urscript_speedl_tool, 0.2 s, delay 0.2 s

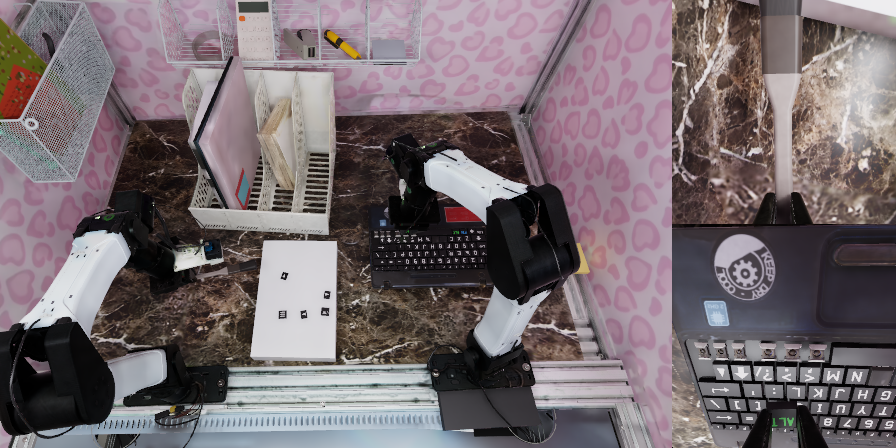R 140 796 439, -5 100 -1, 100 5 1, 16. L -319 780 324, 25 96 10, 24 4 -97, 10. Camera 875, -2 87 50, 100 2 0

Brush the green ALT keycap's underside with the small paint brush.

speedl(in_tool([0.004, 0.010, 0.021, -0.04, -0.02, 0.02]), a=5) # right
rq_move(229) # right
speedl(in_tool([-0.003, 0.004, 0.000, 0.00, 0.00, 0.00]), a=5) # left
rq_move(255) # left
